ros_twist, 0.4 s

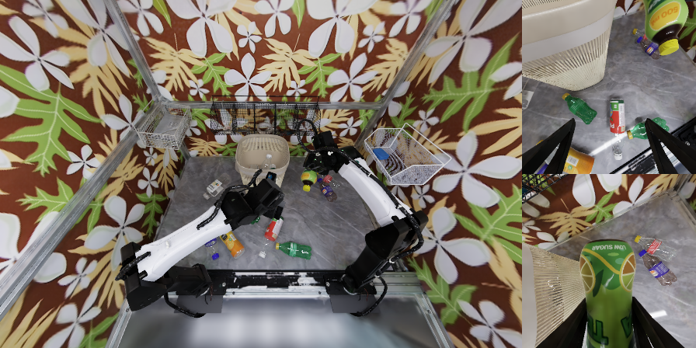R 436 -177 256, 59 -1 -81, -33 -92 -23, 54. L 253 33 251, 57 -32 -76, -43 -90 5, 95. Camera -48 64 797, 63 0 -78, 0 -100 0

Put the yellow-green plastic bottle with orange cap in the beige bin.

right_twist: {linear: {x: 0.028, y: 0.048, z: 0.140}, angular: {x: 0.36, y: -0.12, z: 0.23}}
right_gripper: {position: 0.013}
left_twist: {linear: {x: -0.060, y: -0.015, z: -0.103}, angular: {x: 0.12, y: 0.20, z: -0.01}}
left_gripper: {position: 0.096}
